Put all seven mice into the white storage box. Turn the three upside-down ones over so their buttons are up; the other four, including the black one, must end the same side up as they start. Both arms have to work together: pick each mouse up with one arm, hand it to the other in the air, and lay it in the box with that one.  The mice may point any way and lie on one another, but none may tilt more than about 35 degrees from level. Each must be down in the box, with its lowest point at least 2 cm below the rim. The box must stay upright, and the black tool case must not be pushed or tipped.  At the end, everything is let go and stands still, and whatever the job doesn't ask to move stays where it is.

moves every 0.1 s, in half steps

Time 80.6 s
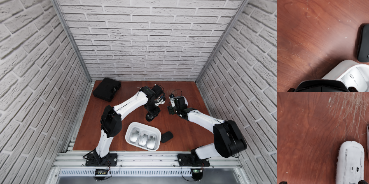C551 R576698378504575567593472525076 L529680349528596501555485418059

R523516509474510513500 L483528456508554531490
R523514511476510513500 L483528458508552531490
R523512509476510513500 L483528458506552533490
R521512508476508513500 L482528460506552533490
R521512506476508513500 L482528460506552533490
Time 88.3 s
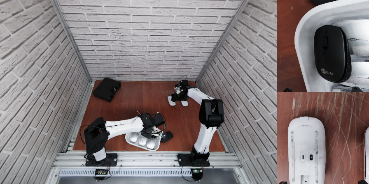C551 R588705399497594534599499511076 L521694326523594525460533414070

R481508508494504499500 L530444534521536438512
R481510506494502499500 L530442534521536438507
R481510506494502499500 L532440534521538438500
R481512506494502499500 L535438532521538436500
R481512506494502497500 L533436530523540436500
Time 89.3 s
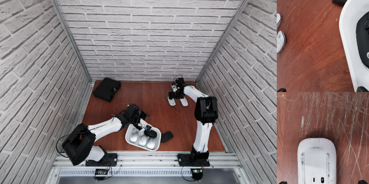C551 R583707406497594533599499510076 L517690342576560524466569436079

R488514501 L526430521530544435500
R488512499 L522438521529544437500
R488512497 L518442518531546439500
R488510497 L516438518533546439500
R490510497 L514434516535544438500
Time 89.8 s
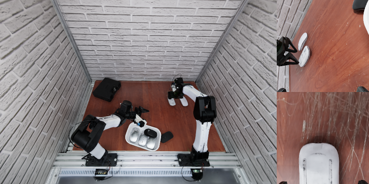C551 R582708407497594533599499510076 L518688351594532514479583448079

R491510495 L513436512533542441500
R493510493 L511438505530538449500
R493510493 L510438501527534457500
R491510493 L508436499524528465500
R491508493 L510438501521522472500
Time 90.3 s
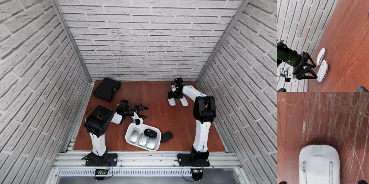C551 R582709408497595533599499510076 L519685355600509502493591459079

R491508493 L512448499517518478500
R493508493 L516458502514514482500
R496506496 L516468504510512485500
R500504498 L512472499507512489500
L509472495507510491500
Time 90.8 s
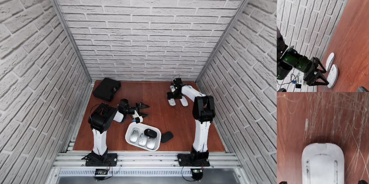C551 R581710407498595531600499510076 L521682357600502499498593464079

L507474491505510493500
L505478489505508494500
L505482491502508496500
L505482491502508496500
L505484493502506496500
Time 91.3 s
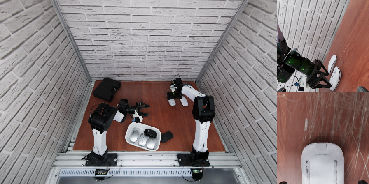C551 R581710407498595531600499509076 L521681357600500497499594465079

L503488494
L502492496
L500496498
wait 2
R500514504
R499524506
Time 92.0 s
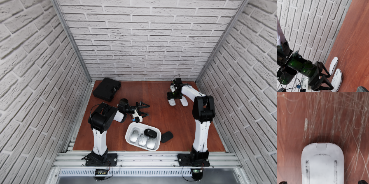C551 R581711407498595531600499509076 L521680356600499496499594465079

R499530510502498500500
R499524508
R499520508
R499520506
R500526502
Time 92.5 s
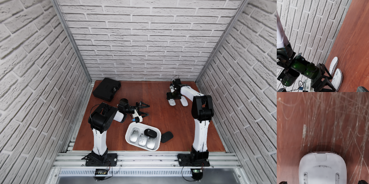C551 R581714409498595532600499509076 L521680356600499496499594465079

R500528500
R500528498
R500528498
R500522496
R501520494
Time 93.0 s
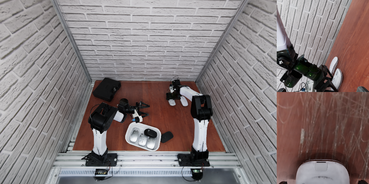C551 R581716410498595532600499509076 L521680356600499496499594465079

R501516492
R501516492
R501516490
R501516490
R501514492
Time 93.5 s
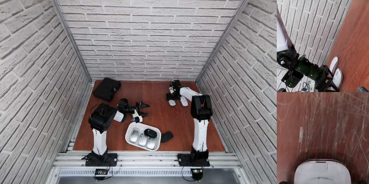C551 R581718409498595532600499509076 L521680356600499496499594465079

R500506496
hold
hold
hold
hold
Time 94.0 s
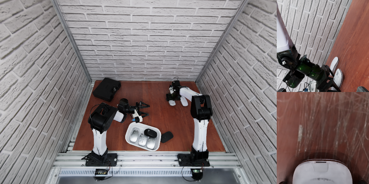C551 R581718409498595532599498510076 L521679356600499495499594465079

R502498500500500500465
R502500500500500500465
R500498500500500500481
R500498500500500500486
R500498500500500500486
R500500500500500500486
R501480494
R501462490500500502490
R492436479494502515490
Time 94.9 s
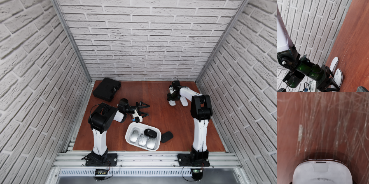C551 R581718408498595531599499510055 L521680356600499495499594466079

R484410468491504529490
R470394464491506541490
R463384472494510550490
R453388470496512556490
R443400467493510560490
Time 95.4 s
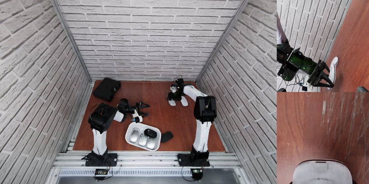C551 R576709401477595522597522506055 L521680356600499495499594466079

R436410462491510559490
R433418456489510561490
R431424452487510561490
R431426452487510563490
R433426454489512563490
